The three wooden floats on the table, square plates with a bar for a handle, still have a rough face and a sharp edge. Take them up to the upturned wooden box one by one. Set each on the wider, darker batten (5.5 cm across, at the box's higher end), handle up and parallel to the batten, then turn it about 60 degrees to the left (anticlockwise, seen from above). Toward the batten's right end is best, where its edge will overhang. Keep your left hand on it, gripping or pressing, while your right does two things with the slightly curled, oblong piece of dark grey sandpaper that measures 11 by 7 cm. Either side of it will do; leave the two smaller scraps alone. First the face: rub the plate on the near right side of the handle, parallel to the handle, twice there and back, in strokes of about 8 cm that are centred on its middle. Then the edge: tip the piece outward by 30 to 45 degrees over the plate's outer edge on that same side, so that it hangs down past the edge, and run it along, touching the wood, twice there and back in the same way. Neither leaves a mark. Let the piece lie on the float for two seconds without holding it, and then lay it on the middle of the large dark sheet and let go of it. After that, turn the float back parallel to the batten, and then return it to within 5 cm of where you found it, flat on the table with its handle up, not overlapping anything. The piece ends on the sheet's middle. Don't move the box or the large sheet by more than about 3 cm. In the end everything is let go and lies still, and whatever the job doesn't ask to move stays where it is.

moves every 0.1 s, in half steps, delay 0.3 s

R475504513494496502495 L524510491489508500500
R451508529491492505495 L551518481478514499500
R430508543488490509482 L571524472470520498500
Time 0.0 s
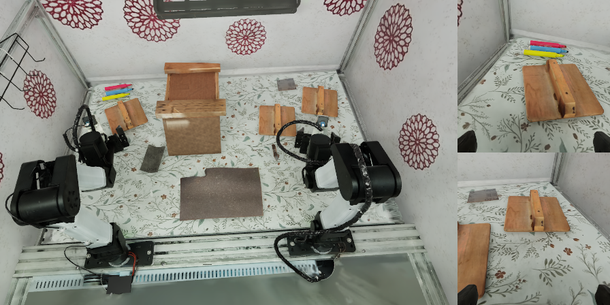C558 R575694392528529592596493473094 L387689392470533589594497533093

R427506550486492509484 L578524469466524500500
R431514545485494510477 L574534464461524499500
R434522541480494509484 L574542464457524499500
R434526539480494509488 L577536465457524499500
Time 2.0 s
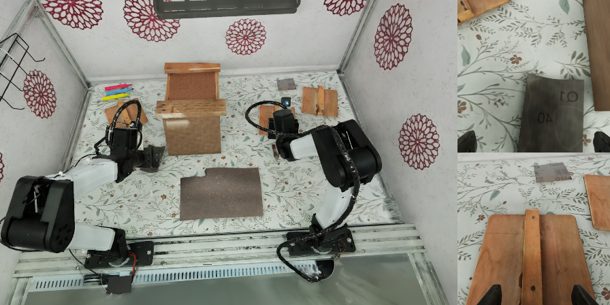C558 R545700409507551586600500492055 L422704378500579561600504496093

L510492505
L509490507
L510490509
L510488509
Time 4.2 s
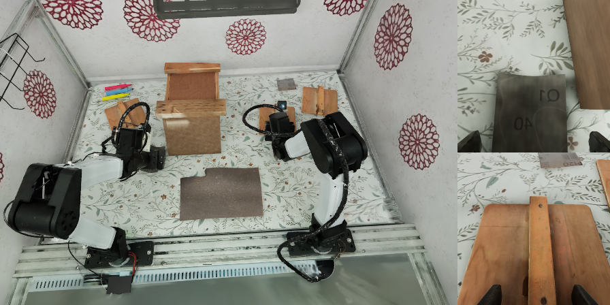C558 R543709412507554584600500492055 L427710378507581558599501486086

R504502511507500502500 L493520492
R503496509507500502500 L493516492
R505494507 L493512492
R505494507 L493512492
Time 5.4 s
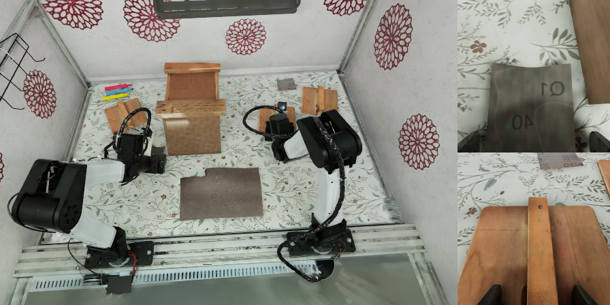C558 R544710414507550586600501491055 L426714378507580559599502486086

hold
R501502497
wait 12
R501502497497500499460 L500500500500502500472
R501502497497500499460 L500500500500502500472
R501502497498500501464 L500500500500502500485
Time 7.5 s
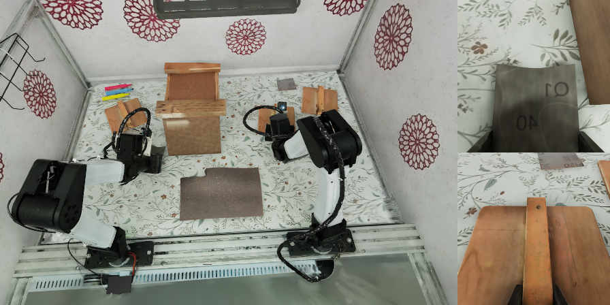C558 R544711414507551586600501492019 L427714378508580559599501485064

R500444496498482501490 L481458471503486501500
R500418494498476501490 L479446448503480501500
R497396497503470501490 L480448435501474502500
R489390498507468502490 L499468422496472501500
R484394497505464502490 L514482418492472503500
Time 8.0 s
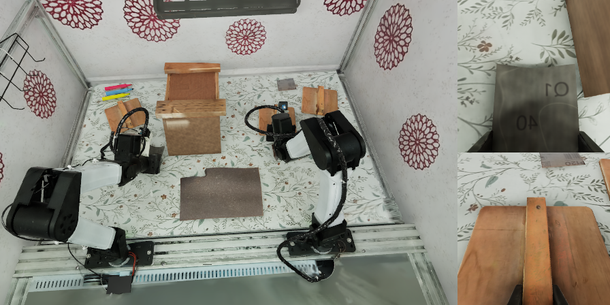C558 R545707412503554584600501496019 L425707375507578562599501487064

R478396498505462502490 L531492422491472503500
R475390501505462502490 L534494430491468503500
R471380502508460504490 L537496439493466505500
R468374501510460503490 L540488451498462505500
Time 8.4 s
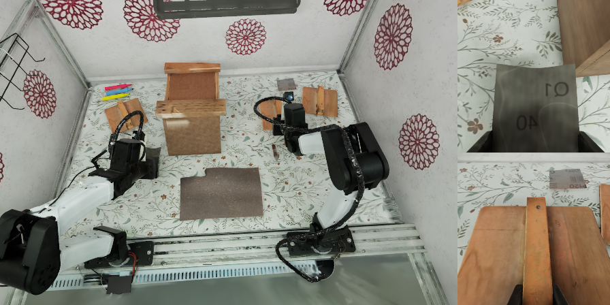C558 R546695410490555583599502510019 L430700364504577564600500494064

R467376497510458503490 L546476468504462505500
R463380492508458504490 L552470479508462504500
R460382489508456504490 L551476483510462503500
R457382486508454504490 L553478482510464503500
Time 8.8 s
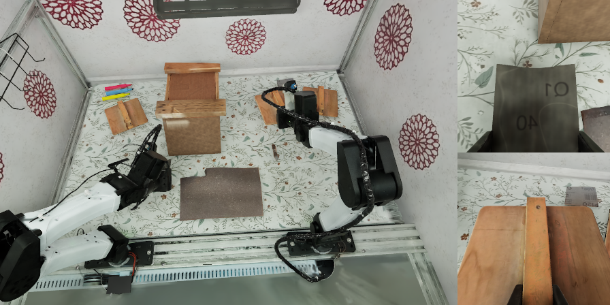C558 R544681409476554580596503527019 L441701353499580560600501500064

R451382484508454505490 L555482486510466505500
R448384481508454505490 L560482489510468505500
R442386475508452505490 L560486490512472504500
R438388472508452505490 L560488490512474504500
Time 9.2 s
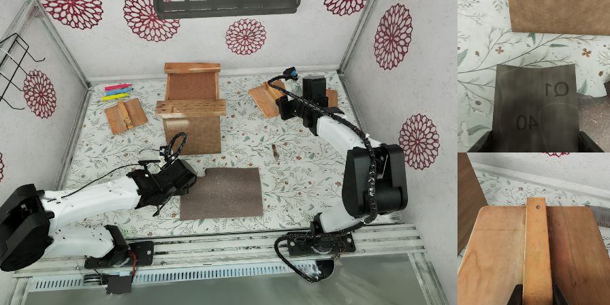C558 R539668407461555574590505544019 L454700349493580559600501509064

R433396469508450505490 L559492493511476507500
R427406469507448506490 L562494494511480507500
R418424468504448505490 L562500494512482508500
R409440467502446506490 L561504492512484508500
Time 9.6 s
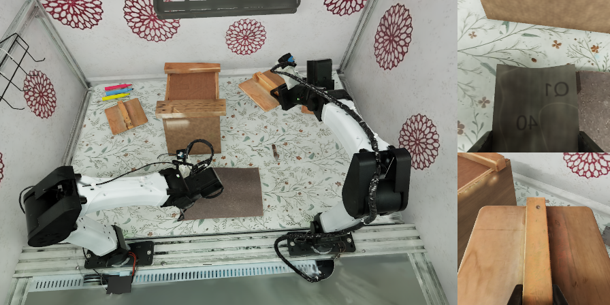C558 R532654405446553565579505561019 L467700346489580559598500518064

R403454463500444506490 L560514495510486511500
R401458464500444506490 L559522497510488511500
R400466465503444508490 L544538499510492511500
R400474465503444508490 L532550499510494511500
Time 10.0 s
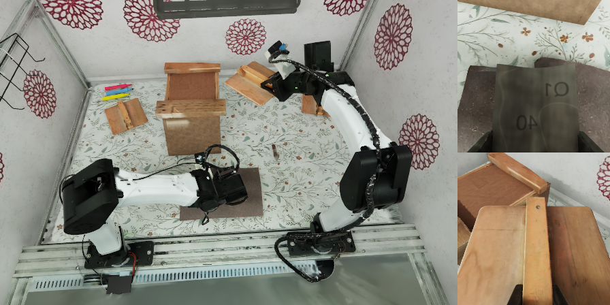C558 R522645401432552551563506577019 L481703345487580559597499523064

R401490464503442509490 L511536502510494511500
R405498467503442509490 L507514506511496507500
R433496474503456509490 L502496506510498505500
R442500475503460509490 L501496504508498505500
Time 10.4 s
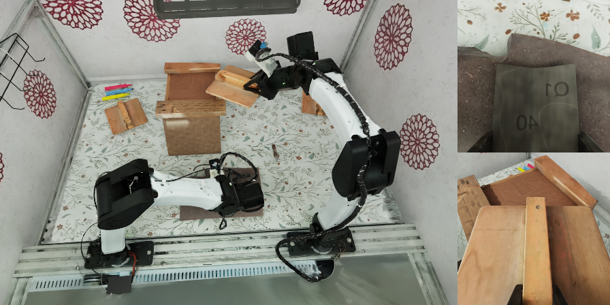C558 R508644398421553532542507590019 L488711344483579558597502526064

R450498476504460511490 L499496503508498505500
R447498479506460511490 L499496503507498508500
R456494480504468511490 L496498501507500508500
R466498478502470510490 L492498503505500509500
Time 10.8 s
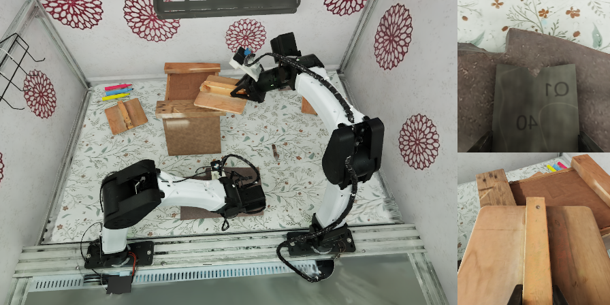C558 R500649396417553517525508596019 L489711344484579559596500527064

R473494480502472512490 L490496502505500507500
R475494484502474512490 L490496502
R477498483500476511490 L494498500
R477496483500476511490
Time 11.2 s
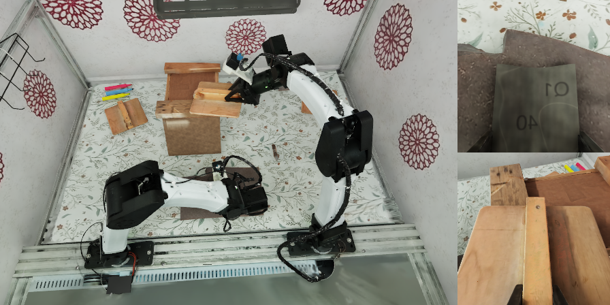C558 R496652395415552508513507599019 L489711344482577561596501527064

R479500482499478509490
R478506480496478508490
R482508479496480506490
R484508480494484507490
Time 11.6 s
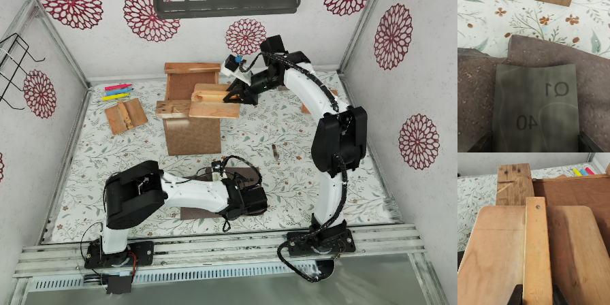C558 R494654395414550502506505600019 L488710345481576562596502527064

R486506480493486505490
R487508481491490503490
R487508481490490502490
R487508481488492502490
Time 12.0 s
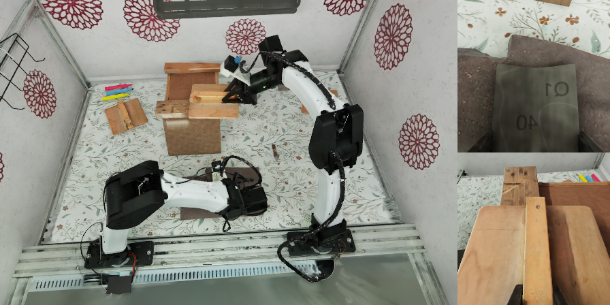C558 R494654395413549499501503600019 L488710345481576562596502527064

R489508483490494502490
R490508485492496501490
R494506489494496500490
R496506495
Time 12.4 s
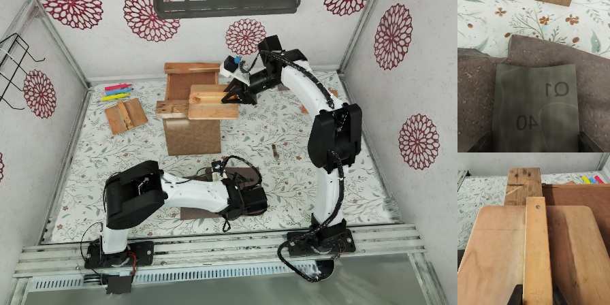C558 R493654394412548496498505600019 L488710345481576562596502527064

R499506498
R500506500
R500506500
R500506500 L500502500498500501524
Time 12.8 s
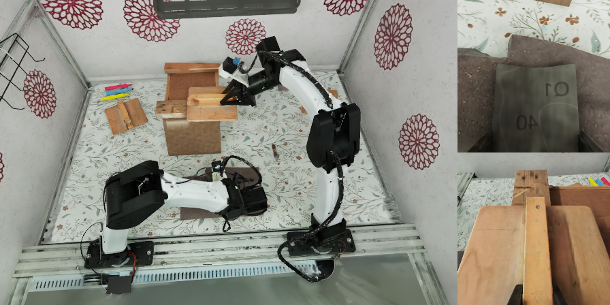C558 R492654392412547493496506600019 L488710345481576562596502527064

R500506500 L500502500498500501524
R500506500 L500502500500500500515
R500506500
R500506500
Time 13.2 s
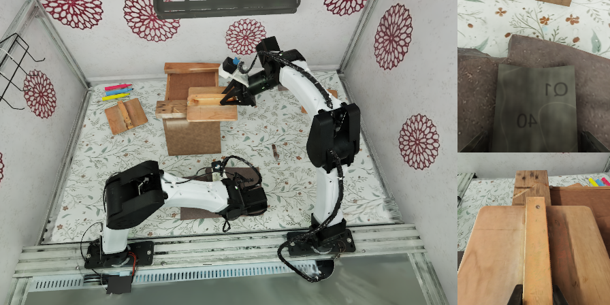C558 R492654392412547493496506600019 L488710345481576562596502527086

R500506500
R500506500 L495474504503512497500
R500506500 L491448510506526493500
R500506500 L484422519509536490500
R500506500 L490398529515542482500
R500506500 L489398540516544481500
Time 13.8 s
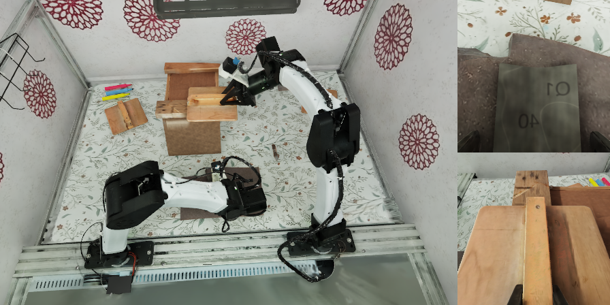C558 R492654392412547493496506600019 L486710344482576562597505523087

R500506500 L484410542516546486500
R500506500 L486416542517550487492
R500506500 L490416538514552486492
R500506500 L494414536515554484491
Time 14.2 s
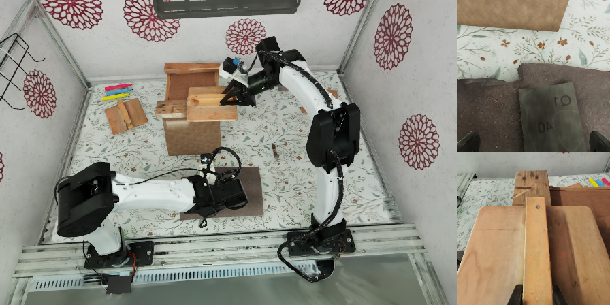C558 R492654392412547493496506600019 L480697348499573568600497504087

R500506500 L498410535515556482495
R500506500 L499410532516558481492
R500506500 L500408530517560483494
R500506500 L503406526519562482493
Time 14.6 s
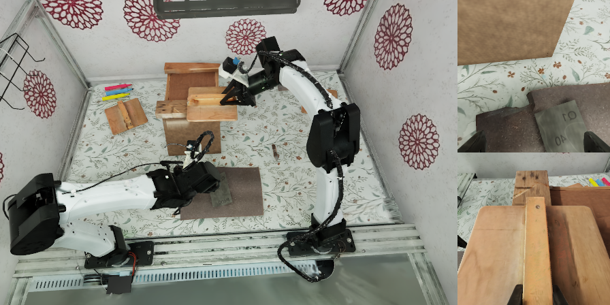C558 R492654392412547493496506600019 L473686353516569570598493484075

R500506500 L505404526518564480495
R500506500 L506402523520566480493
R500506500 L508396523522568479495
R500506500 L515382522526570478493
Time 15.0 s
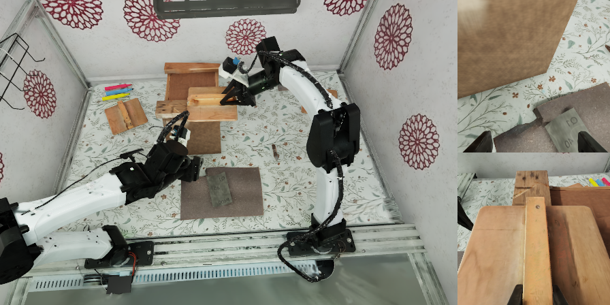C558 R492654392412547493496506600019 L467676359534565567592489463066

R500506500 L517366523531572474495
R500506500 L519364527533572473500
R500506500 L519374529531572474500
R500506500 L519388535530574476500
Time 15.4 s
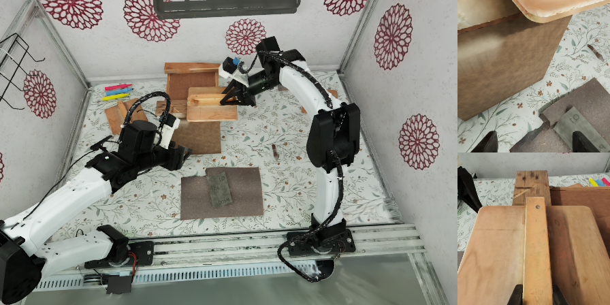C558 R492654392412547493496506600019 L462668365552561560582485444057

R500506500 L517394541531574476500
R500506500 L514402548533574475500
R500506500 L512412549535572474500
R500506500 L508422546535568474500
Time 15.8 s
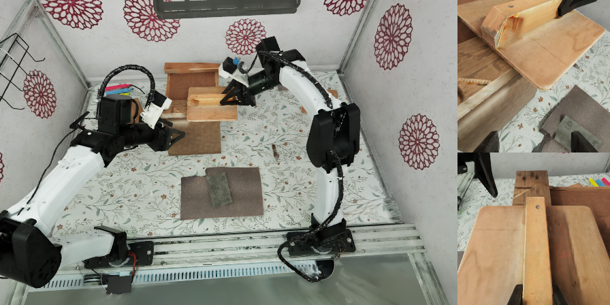C558 R492654392412547493496506600019 L461657374570554547564482425057

R500506500 L506432540536560476500
R503506501 L504440533532552477500
R500506500 L506444511527540480500
R500506500 L504444505524534478500
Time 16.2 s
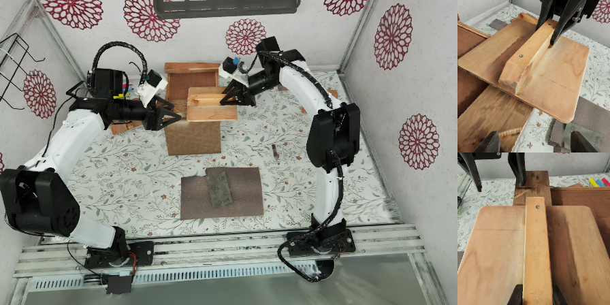C558 R492654392412547493496506600019 L460653385584546530541484410057

R500506500 L503448503522530479500
R502506499 L500450511520528480500
R500506500 L498456511518524480500
R500506500 L498456507516522481500
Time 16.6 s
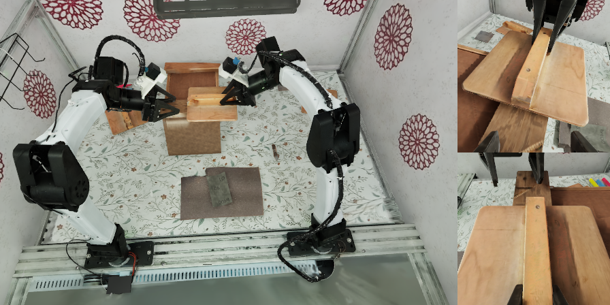C558 R492654392412547493496506600019 L460651389589542519527487404057

R502506499 L498454507516520481500
R502506499 L497454510516520479500
R500506500 L496456508514518480500
R500506500 L499458503512514481500
